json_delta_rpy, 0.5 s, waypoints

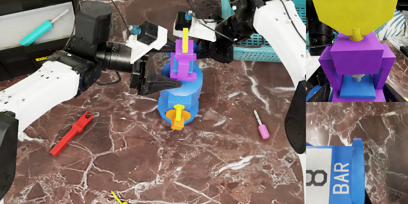R 469 -97 97, 4 56 -83, 99 -10 -2, 9. L 382 -41 194, -8 -98 -18, -100 8 1, 79. Camera 7 -2 857, 41 1 -91, 0 -100 -1

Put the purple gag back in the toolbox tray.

{"right": {"position": {"x": -0.1, "y": -0.2, "z": -0.1}, "grip": 0.00}, "left": {"position": {"x": -1.4, "y": -1.8, "z": 4.7}, "rotation": {"roll": -0.4, "pitch": -0.7, "yaw": -0.1}, "grip": 0.86}}
